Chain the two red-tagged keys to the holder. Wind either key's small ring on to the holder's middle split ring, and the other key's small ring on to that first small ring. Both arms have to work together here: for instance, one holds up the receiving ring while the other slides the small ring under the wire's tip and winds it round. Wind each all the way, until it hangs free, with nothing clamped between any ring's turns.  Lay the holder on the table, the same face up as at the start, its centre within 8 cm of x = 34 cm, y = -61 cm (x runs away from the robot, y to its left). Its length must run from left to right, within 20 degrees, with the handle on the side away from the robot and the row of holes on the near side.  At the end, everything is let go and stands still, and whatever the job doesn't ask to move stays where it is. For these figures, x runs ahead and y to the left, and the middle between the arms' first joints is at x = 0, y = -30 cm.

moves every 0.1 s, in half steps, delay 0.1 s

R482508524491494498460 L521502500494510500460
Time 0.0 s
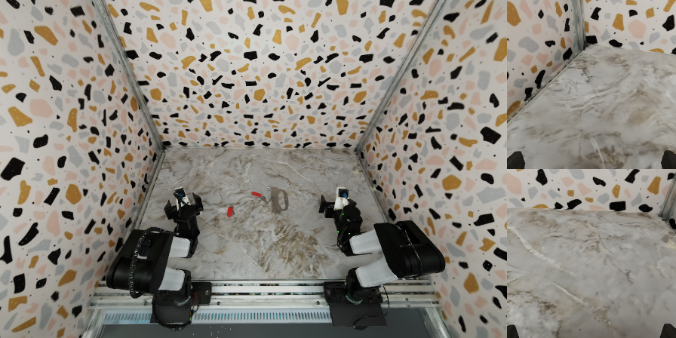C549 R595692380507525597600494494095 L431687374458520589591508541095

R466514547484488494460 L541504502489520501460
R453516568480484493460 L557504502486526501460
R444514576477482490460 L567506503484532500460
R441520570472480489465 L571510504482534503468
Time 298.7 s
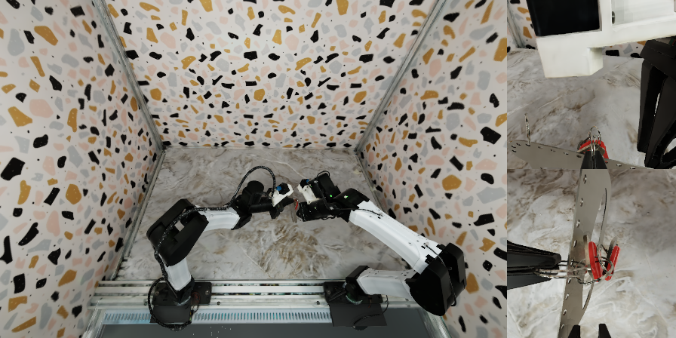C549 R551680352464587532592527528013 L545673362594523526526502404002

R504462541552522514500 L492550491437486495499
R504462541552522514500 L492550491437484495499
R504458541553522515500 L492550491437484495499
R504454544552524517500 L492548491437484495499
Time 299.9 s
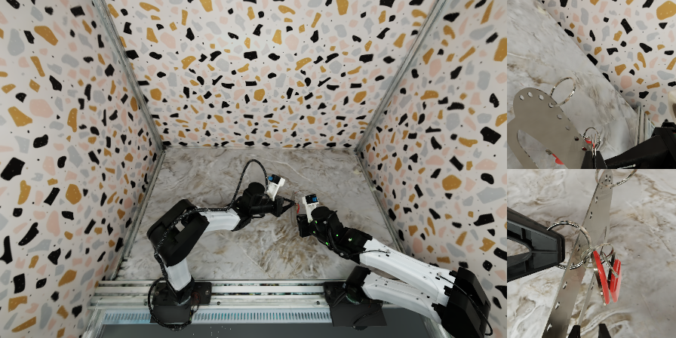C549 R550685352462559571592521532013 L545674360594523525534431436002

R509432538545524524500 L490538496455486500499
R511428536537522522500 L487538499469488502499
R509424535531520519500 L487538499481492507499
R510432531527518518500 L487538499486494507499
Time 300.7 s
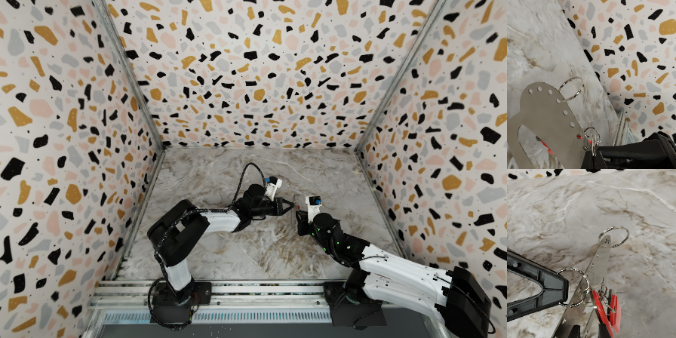C549 R550681355463543583593523529013 L545676359594525524534418453002

R504478511507506507500 L494522500495498506499
R502486507504504504500 L497516500
R499492504 L499510501
L500506503
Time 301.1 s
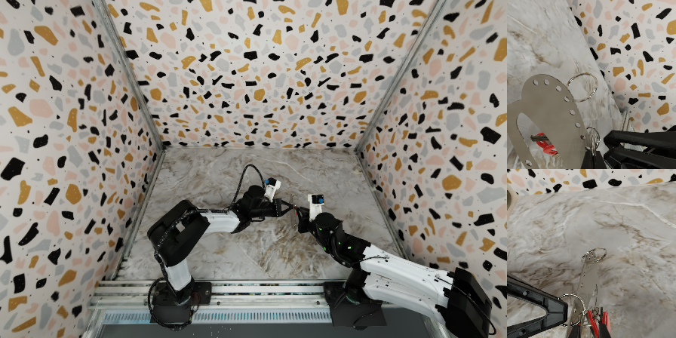C549 R551677357465538586593524527013 L544678359593527525536418455002

hold
hold
L501496501
L501494501
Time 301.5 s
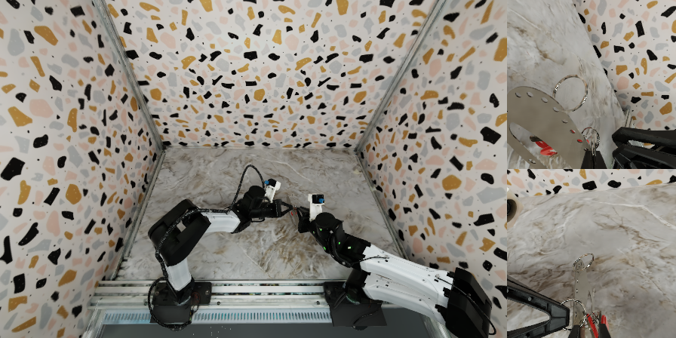C549 R551677357465538586593524527013 L544680359592529525537418457002

L501494501
L501494501
L501494501
L501494501
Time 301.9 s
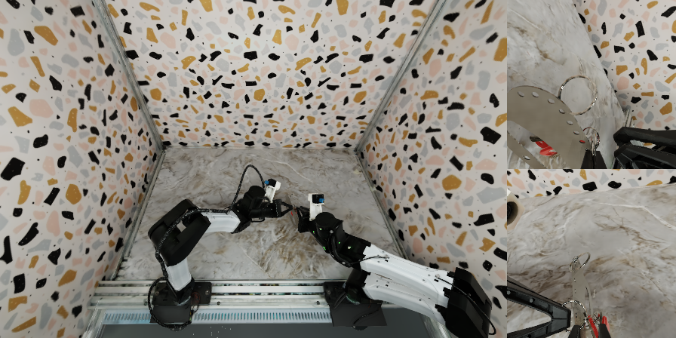C549 R551677357465537586593525527013 L544680359592529525537418457002

L501494501
L501494501
L501494501
L501494501
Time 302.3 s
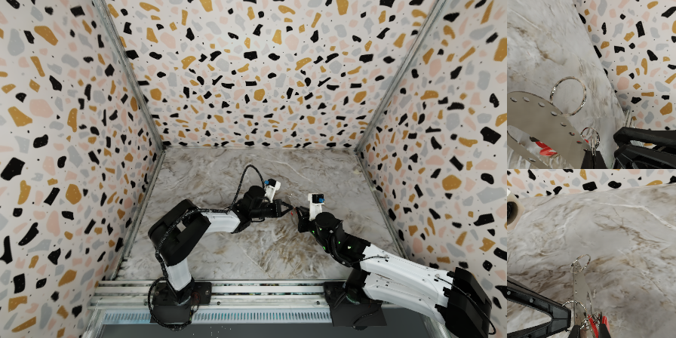C549 R550677357465538586593525527013 L544680359592529525537418457002

L501494501
L501494501
L501494501
L501494501
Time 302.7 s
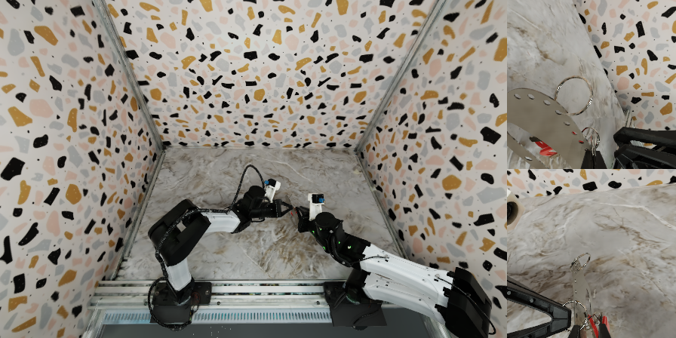C549 R550677357465538586593525527013 L544680359592529525537418457002

L501494501
L501494501
hold
hold
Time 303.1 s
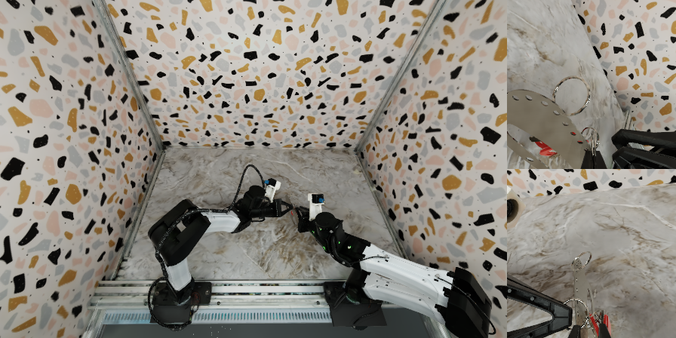C549 R550677357465538586593525527013 L544679359592528525537418456002

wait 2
R501496499484504500500
R501488499470508500500
R501482499460512502500
R507496495453514501500
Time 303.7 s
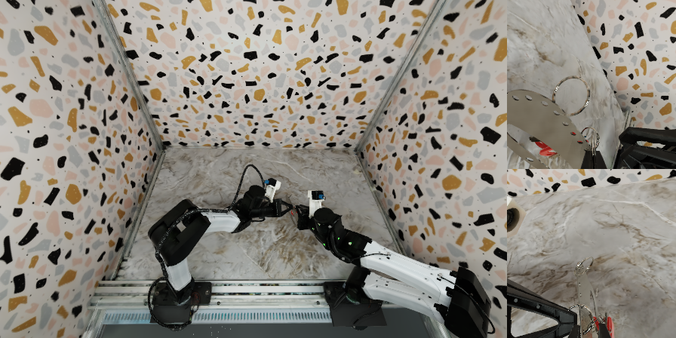C549 R549673358466542584593528523013 L544679360593528525537418456002

R512520492446516498500
R515532489442516494500
R515532486440514495500
R515530486442514496500
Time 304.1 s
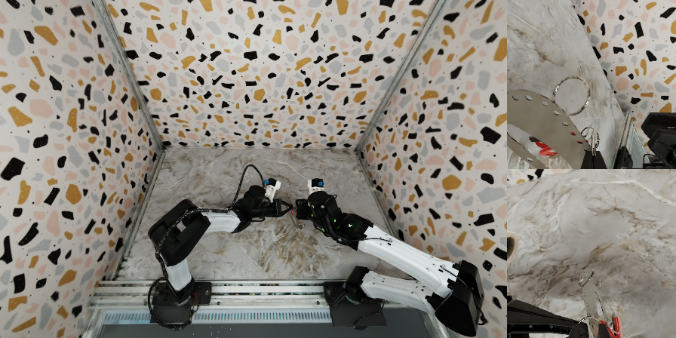C549 R549669360473562574594534507013 L544679360593528525537418456002

R516530485443514498500
R513530485443514498500
R512532484443514498500
R512530484442514499500
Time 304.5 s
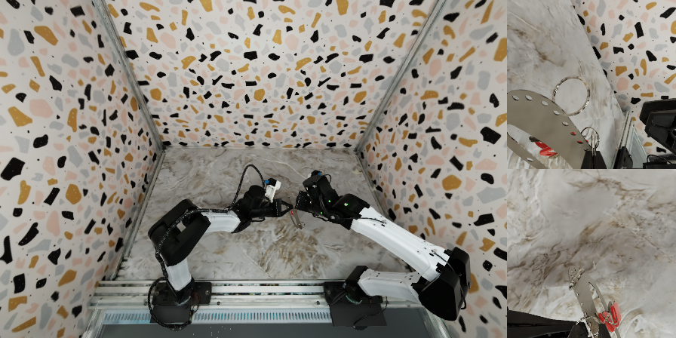C549 R550669362477578559593535490013 L544679360593528525537418456002

R513532482442514499500
R513532479442514499500
R511532478442514499500
R510532477442514499500
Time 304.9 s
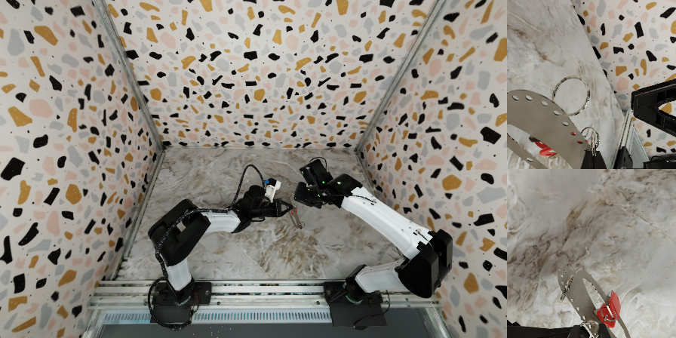C549 R550670365480589540591532473013 L544679360593528525537418456002

R511532475442514499500
R511532472442514499500
R509532468441514501500
R508532467439514499500
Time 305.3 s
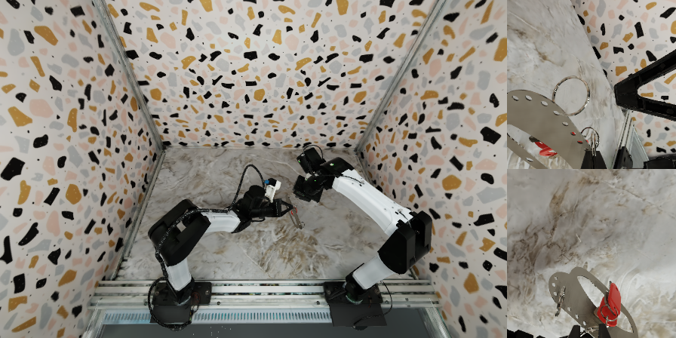C549 R550672367481595523588527461013 L544679360593528525537418456002

R508530464439514499500
R508530461439514499500
R509528457438514501500
R509526454436516500500
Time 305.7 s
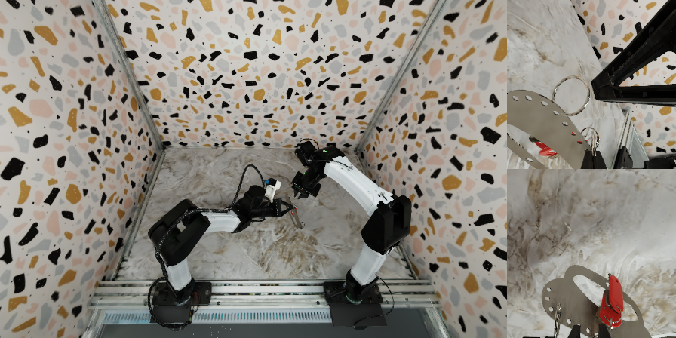C549 R550675369479598500583518447013 L544679360593528525537418456002

R509520454450510499500
R508514451463506497500
R508506451474500496500
R507504458480500496500
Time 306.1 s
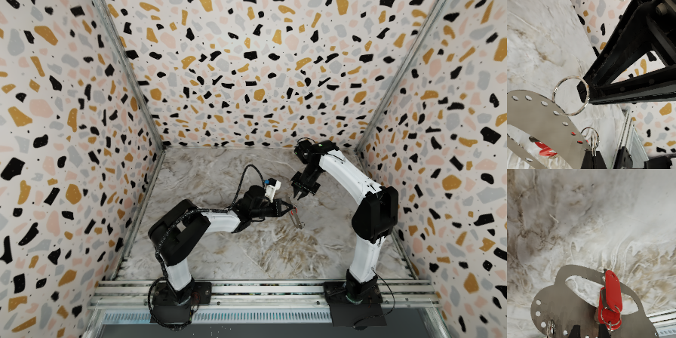C549 R550677368478597488580511441013 L544679360593528525537418456002

R508504464483500495500
R508504467483498495500
R507504471486498495500
R506506478489498498500
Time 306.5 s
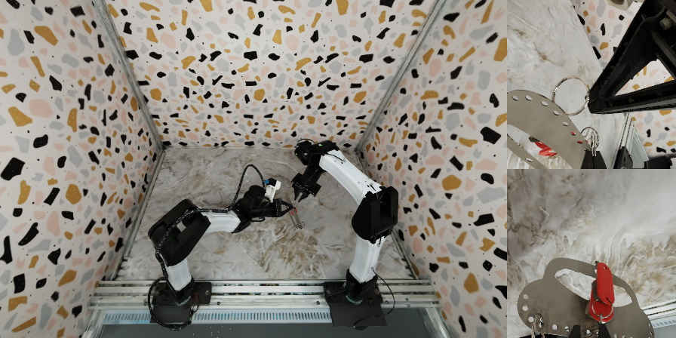C549 R551677365478596484580508440013 L544679360593528525537418456002

R503506487493498499500
R502506494
R500506497
R501506499
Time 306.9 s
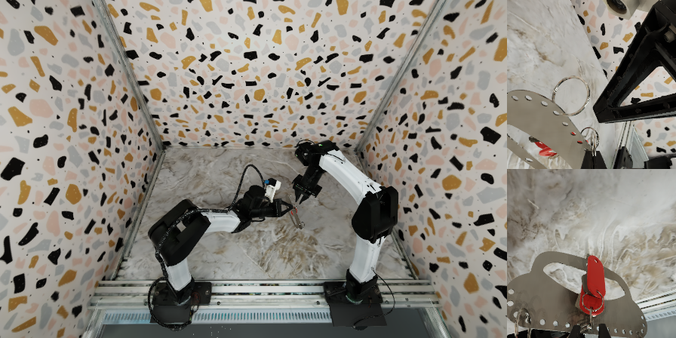C549 R551677364479596481580505440013 L544679360593528525537418456002

R500504500
hold
hold
R500506500
R500510500
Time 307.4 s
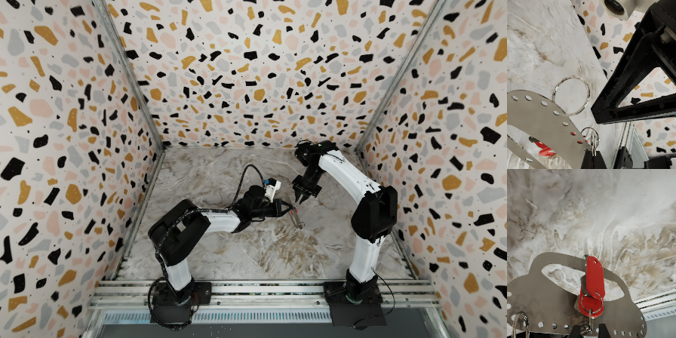C549 R551677363479596480580505440013 L544679360593528525537418456002

R500512500
R497510503
R496510507
R496510507
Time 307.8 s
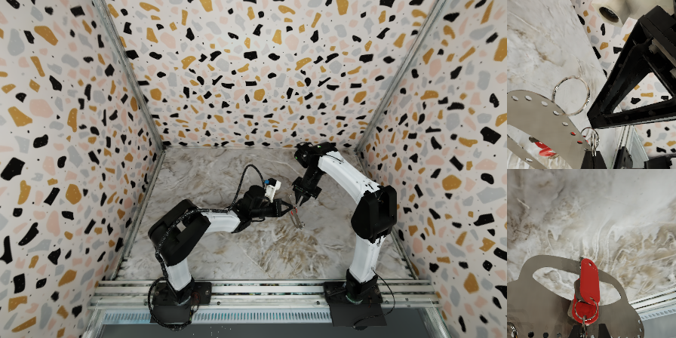C549 R551679362480596478580503440013 L544679360593528525537418456002

R496510507
R495510506
R495508506
R493508505
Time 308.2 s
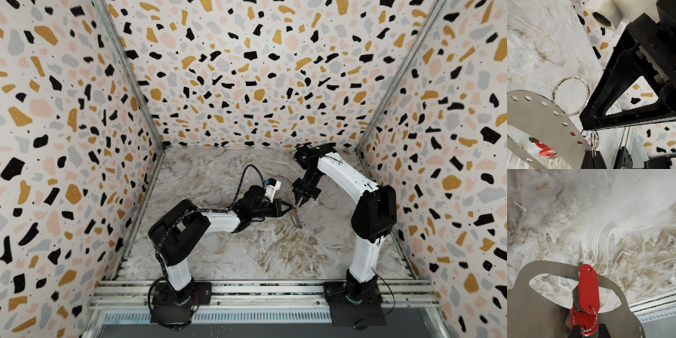C549 R552681362480595478580503440013 L544679360593528525537418456002

R495502506506502502500
R495498506506502502500
R495494509506502502500
R495494506506502502500
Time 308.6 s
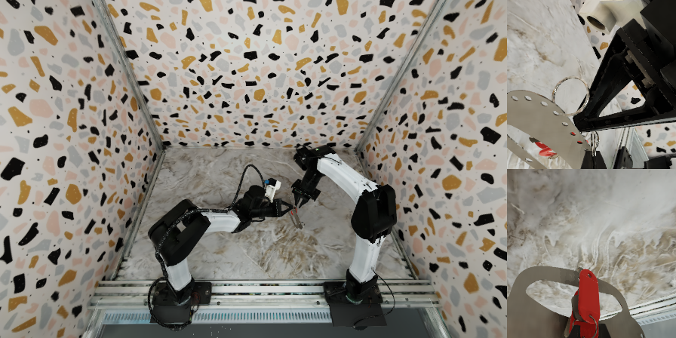C549 R552683362480595478580503440013 L544679360593528525537418456002

R495494506
R495494506
R496494504
R499494501
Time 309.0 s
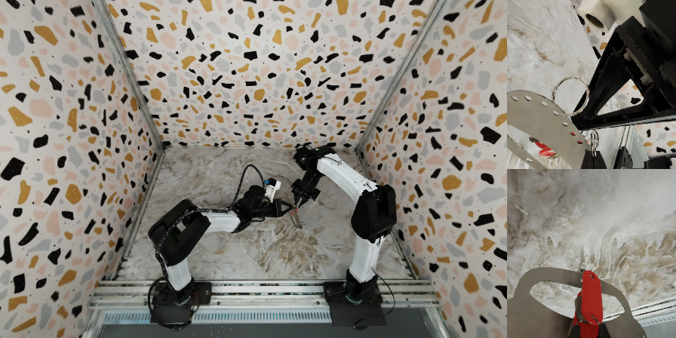C549 R551683363480596479580504440013 L544679360593528525537418456002

R499494501
R499492499
R499492499
R499492499
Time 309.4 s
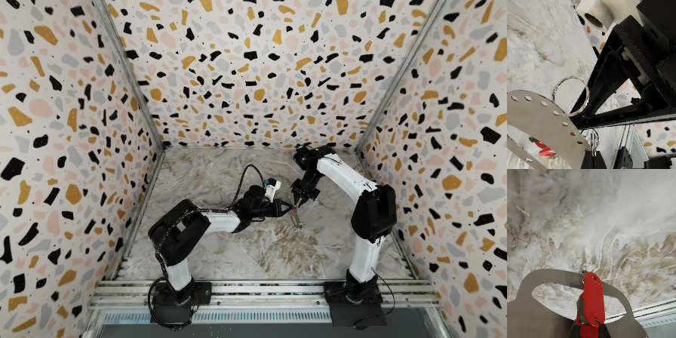C549 R551683363479596479580504440013 L544679360593528525537418456002

R500494500
hold
hold
hold
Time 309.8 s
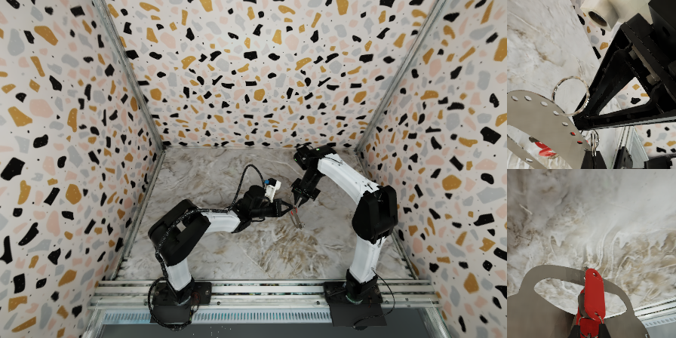C549 R551682363479596480580505440013 L544679360593528525537418456002

hold
R500500500
R500500497
hold
hold
hold
hold
R500498497
R497498497
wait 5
R500500500500500500495
R500500500500500500495
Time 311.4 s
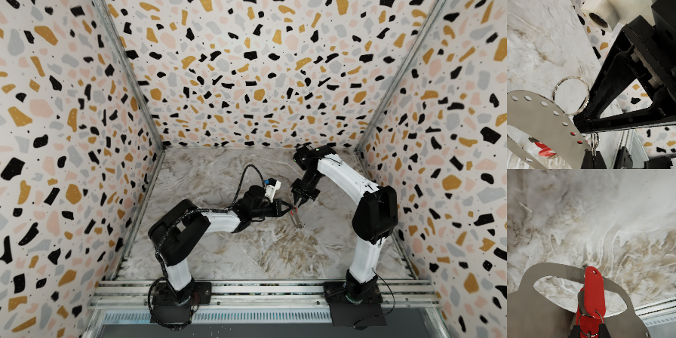C549 R550682363479596480580505440012 L544679360593528525537418456002

hold
hold
hold
hold
R500500500500500500495
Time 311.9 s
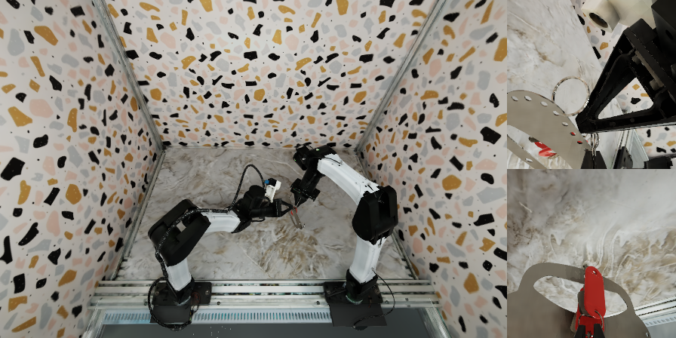C549 R550682363479596480580505440006 L544679360593528525537418456002

R500500500500500500495
hold
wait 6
R500498500508490499499 L498502496507502501499
R500496500518480500499 L498502493513504503499
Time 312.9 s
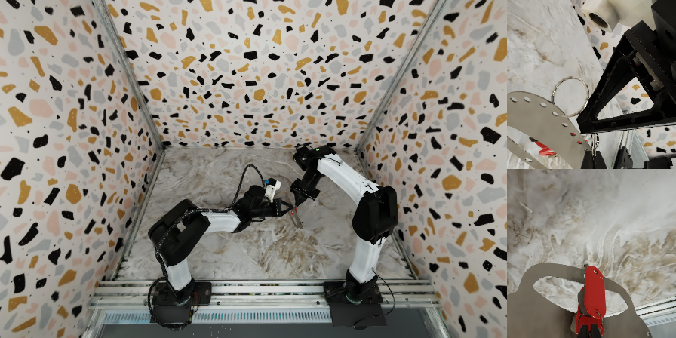C549 R550682363479596480580505440002 L544679360592528525537418456002

R500494503526472501499 L497504492517504505499
R500492503531466501499 L495506490520504504499
R499494504531462501499 L494512489520506507499
R499496504531460501499 L492518488520506507499
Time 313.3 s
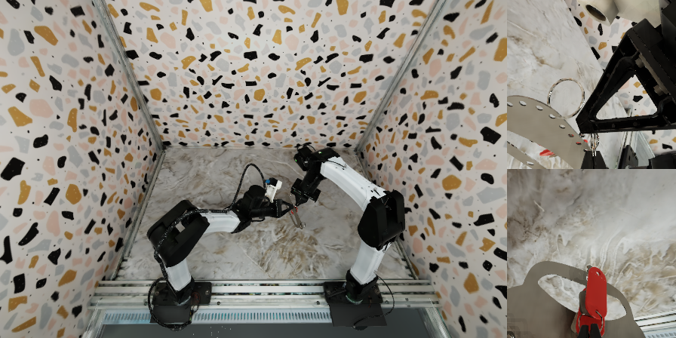C549 R550680363479597490585513449002 L544678359593527525537422449002

R496496504531460501499 L494520489520506507499
R496496504531460501499 L495520490520506507499
R498496506534460501499 L495520493520506507499
R496496507534460501499 L496520496522504509499
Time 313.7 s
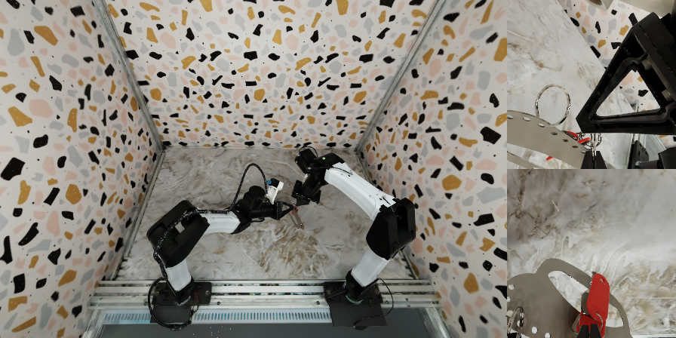C549 R550679362478598503593521469002 L545678358593527524536429439002

R495496506534460501499 L496520499522504509499
R495496509534460501499 L494520500522504509499
R494496510534460501499 L495520503522504509499
R493494507534458501499 L495520503522504509499
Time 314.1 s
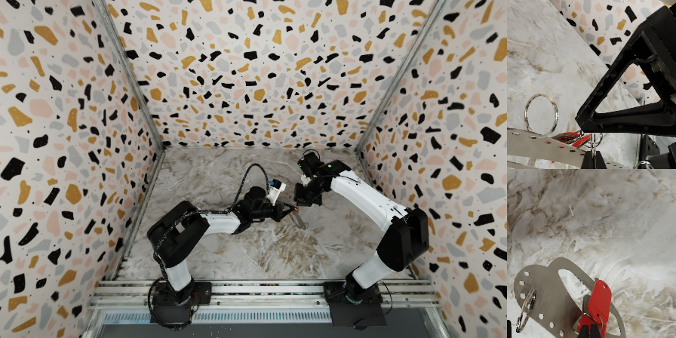C549 R550678362475596513595526486002 L545678357593527523536436432002

R493494507534458501499 L495520506520504507499
R493496507533458499499 L493518507520502507499
R493496507534460498499 L495518509520502507499
R492498509534460498499 L495516512522502509499
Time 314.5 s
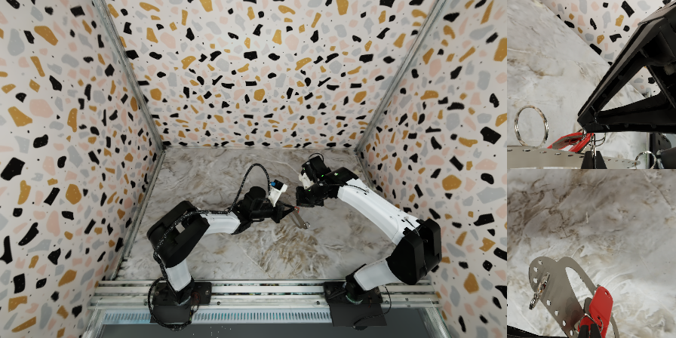C549 R550676361469592524595529510002 L545678357594527523534445424002

R495500509525470498499 L495516512516500506499
R495502509515480498499 L495516512509500505499
R496504510508488497499 L494516510504498504499
R496504510505492497499 L495518512
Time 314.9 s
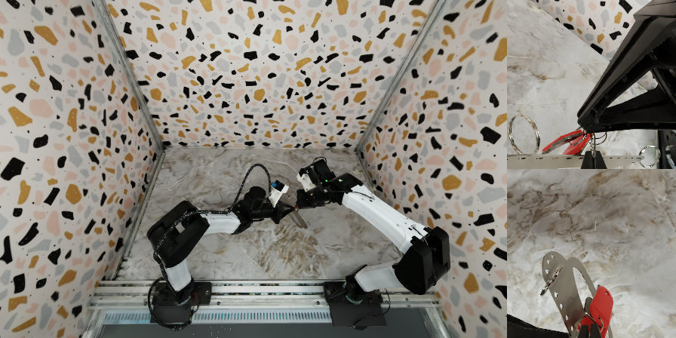C549 R550676361466590529593528522002 L545678357594527523534450420002

R496504510505494497499 L495518512
R498504509504494498499 L495518512
R498504509 L494516510
R499506507 L495516509
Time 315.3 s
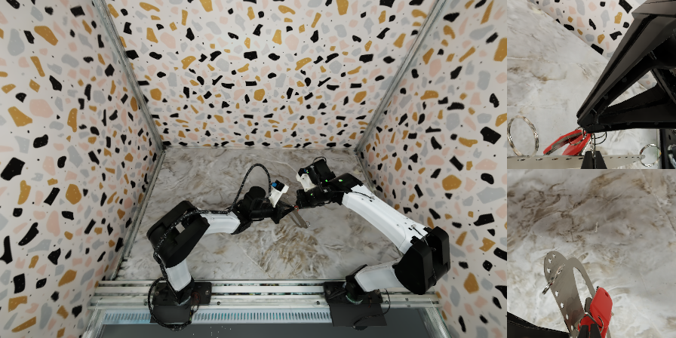C549 R549676362466589529593527525002 L545678357594527523534451419002

R500506506 L498516506
R500506503 L497514503
R500504503 L497512500
L497510500
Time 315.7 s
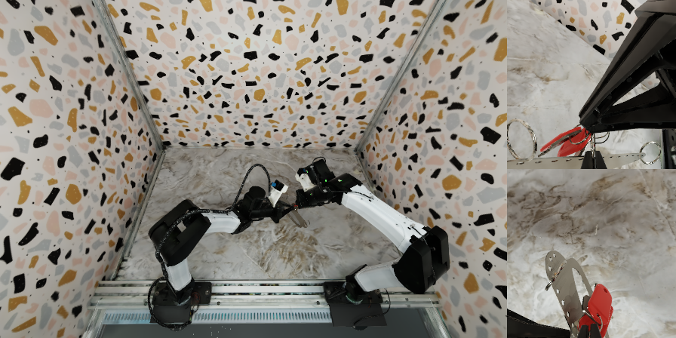C549 R549676362466589530593526527002 L545679358593527524534452419002

L497508500
L497506500
L497506500
L497506500
L497506500
L497506500
L497506500
L497506500
L499504499
L499504499
L499504499
L499504499
L499504499
R500498500503502500499 L499504501510502504499
R500500500504502501499 L497504503523506507499
R500500500507502501499 L498504506533508511499
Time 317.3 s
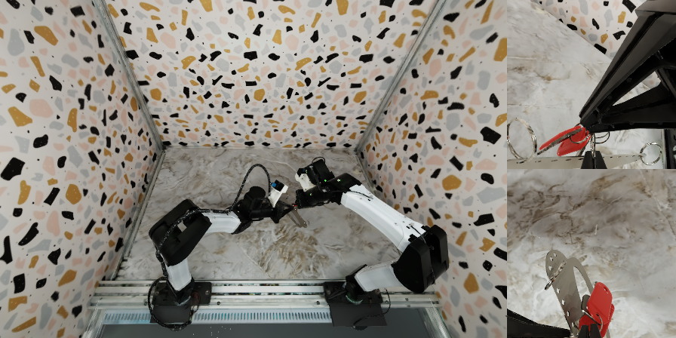C549 R549677362466589530593526526002 L545679358593527524535453419002

R500500500509504502499 L498506506539510513499
R501498499509504502499 L500504506542512513499
R504494498511504502499 L501500508545514510499
R503492500511504502499 L501498508546514511499
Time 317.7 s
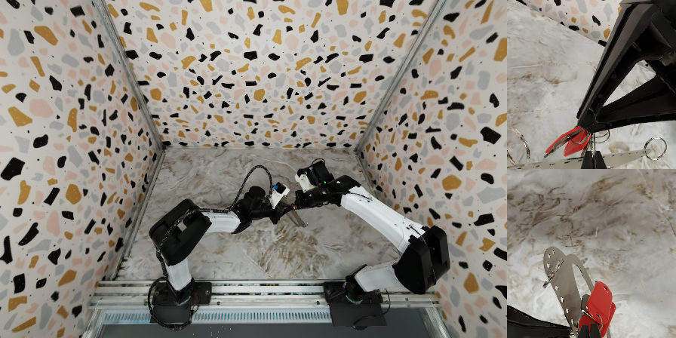C549 R549678363465588532593527526002 L544680359593529525533472410002

R504492498511504502499 L501496508546514511499
R504492498511504502499 L502494510547514510499
R505494497511504502499 L502494510545514510499
R507494498511504502499 L502492510545514510499
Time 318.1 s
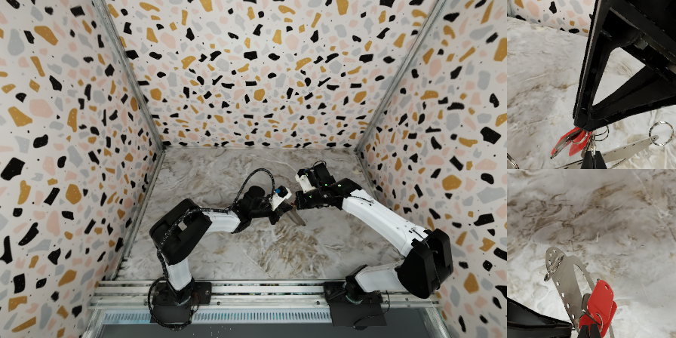C549 R549677363464586535593527526002 L544681359593529524528491404002

R507494498510504501499 L504490511546514509499
R507496498510504501499 L504488511547514510499
R507496498511504499499 L504488511547514510499
R507496498510504498499 L504488511534510506499
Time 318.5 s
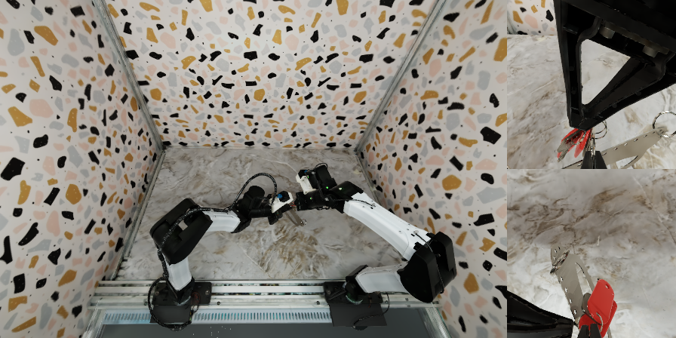C549 R548677363463585539592528526002 L544681359592530524522512403002

R508494499507504498499 L505486510523508501499
R508494499506504500499 L505486510511504499499
R508494499506502500499 L505486510507502498500
R508496499 L506486508505502497499
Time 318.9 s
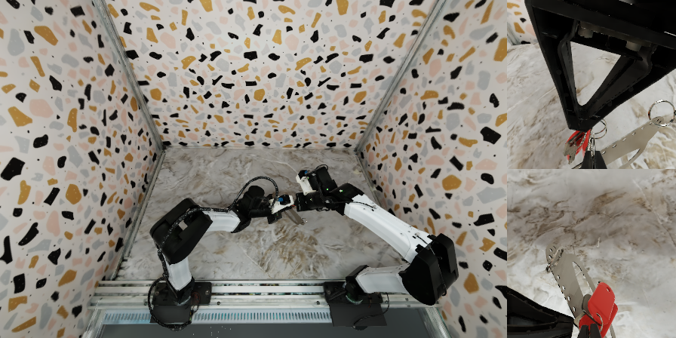C549 R548677363463584541592528527002 L544681360592529524518523404002

R507496501 L505488510
R504500501 L503490508
L502492507
L500494506
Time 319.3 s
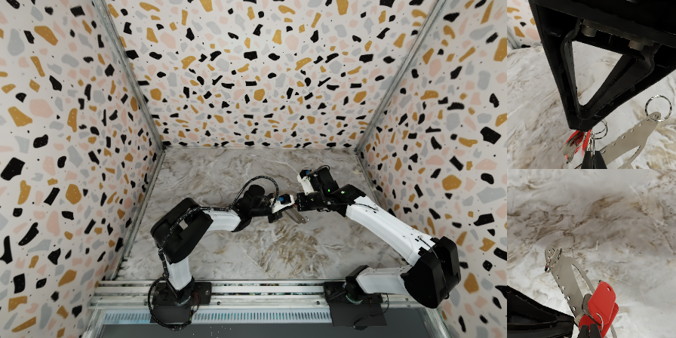C549 R549676363464583543593527527002 L544681360593529524517524404002

R503504497 L502494504
R501504496 L500494503
R501504496 L500494503
R501504496 L500494503
R501502496 L500494503
R501502496 L500494503
R501502496 L500496503
R500502497 L501496501
R500504497
R500504497 L501496501
R500502497
R500502497
R500502497
hold
R500504497
hold
R500502497
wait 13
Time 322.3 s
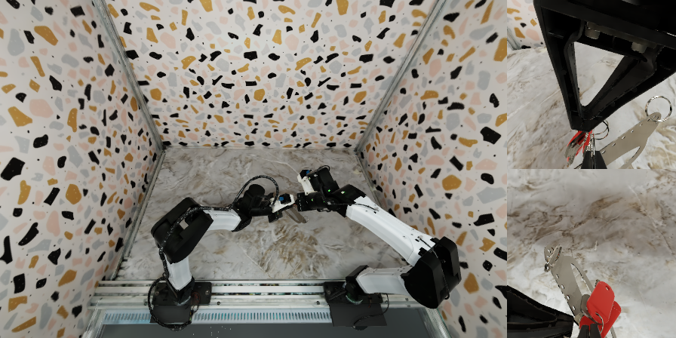C549 R549676363464583543593527526002 L544680360593528523517524404002

R501500499509504502499 L499496504511502502499
R501500499517506505499 L499496504522506506499
R501500499526508507499 L499496504530508508499
R501498499530510508499 L499496504535510509500
R501498501532512509499 L498496506537510509499
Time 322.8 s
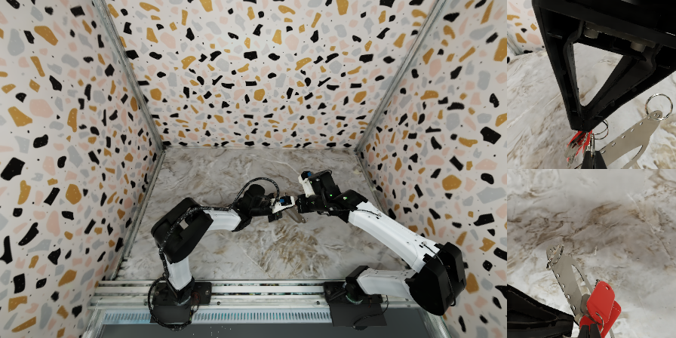C549 R549676362463578550593526527002 L544680360593528523514532406002

R501498501532512509499 L498496506539510510499
R500498503533512511499 L498494509539510510499
R502498504533512511499 L498494509539510510499
R500496506533514514499 L498492509540510512499
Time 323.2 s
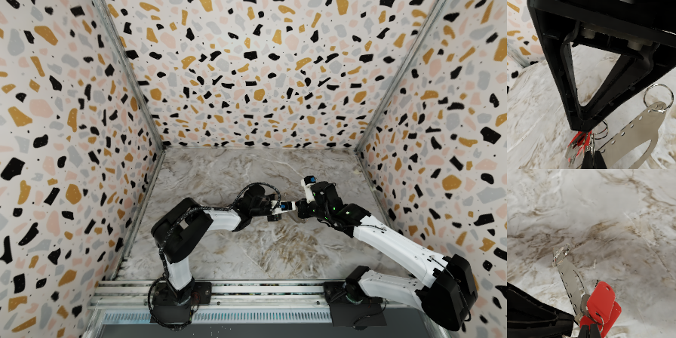C549 R550676361463568563593525528002 L544681360593529523507548413002

R500496506533514514499 L498492509542510510499
R501494508525512511499 L498490509532508507499
R502492510517510507499 L498488509521504503499
R501492511510508506499 L499488510513502501499
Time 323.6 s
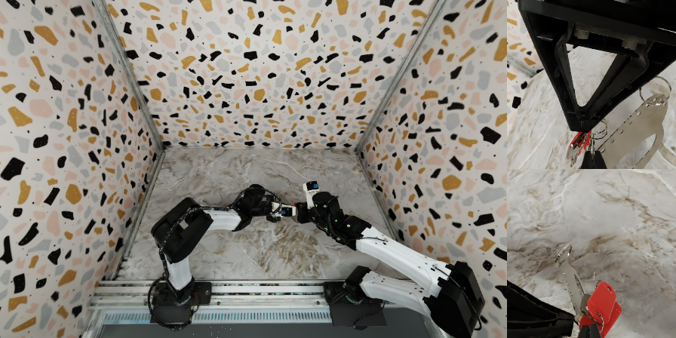C549 R550677361463559572593524528002 L544681360593530523500561421002

R499492510510506506499 L498488509507502498499
R501494508507506507499 L499490507
R499496507507504507499 L498492506
R500496506506504505499 L500492503
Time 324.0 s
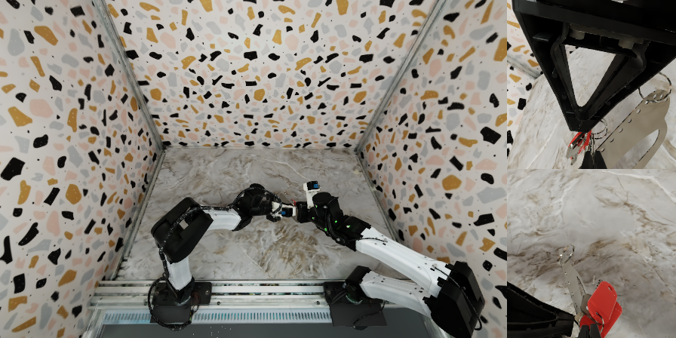C549 R550676362463557573593525528002 L544681361593529524500564423002

R500496503 L500492500
L501494499
L501494499
L501496499
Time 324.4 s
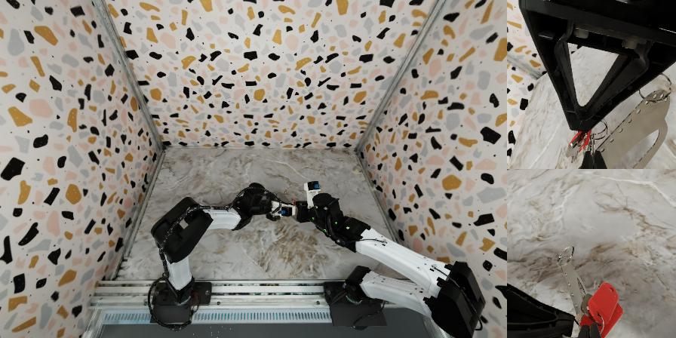C549 R550676362463555575593526527002 L544680361593529524500565424002

hold
hold
hold
hold
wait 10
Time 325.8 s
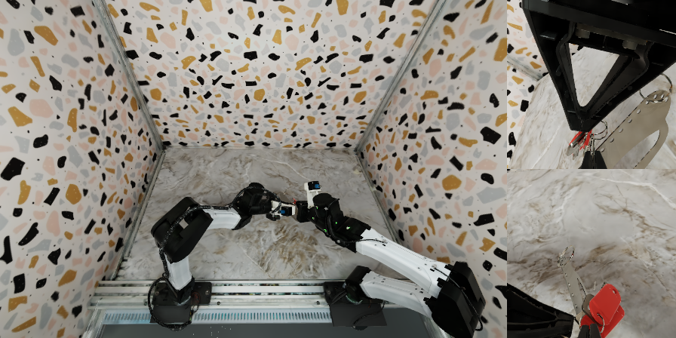C549 R550676362463554576593526527002 L544680361593528523500565424002

hold
R499502501 L501502496
R497500503 L505502494
R497500503 L504502496
R497500503 L504502496
R497500503 L504502496
R496500502 L504502496
R496500502 L502502494
R496498502 L502500494
R497496503 L502500494
R496496502 L501500496
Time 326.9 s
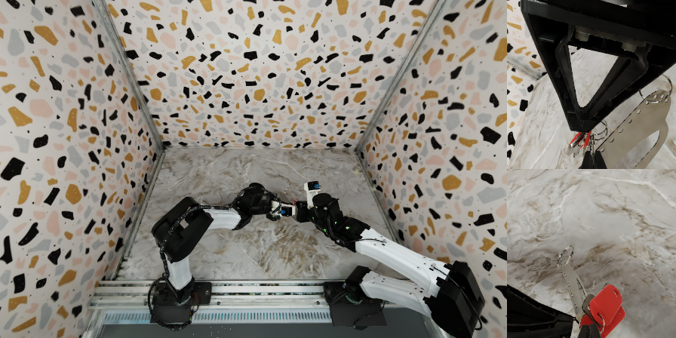C549 R550676362464555575593525526002 L544680361593529524500565424002

R496496502 L501498496
R494494500 L501498496
R496494502 L501498496
R496494499 L501498496
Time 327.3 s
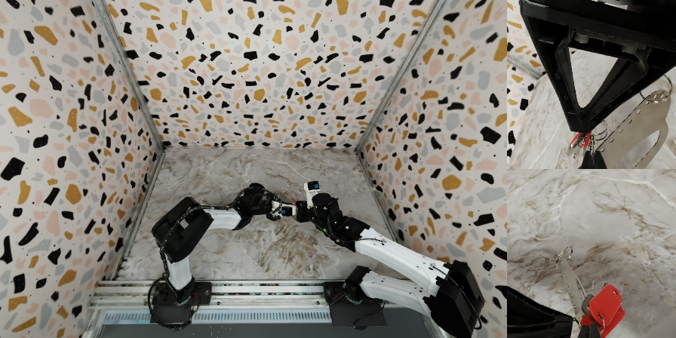C549 R550676362464555575593525526002 L544680362593529524500565424002

R497494500 L501498496
R497494500 L501500496
R499494501 L501498496
R497494500 L500500497501506493499
R497494500 L500500497501512487499
R497496500 L500502500500518482499
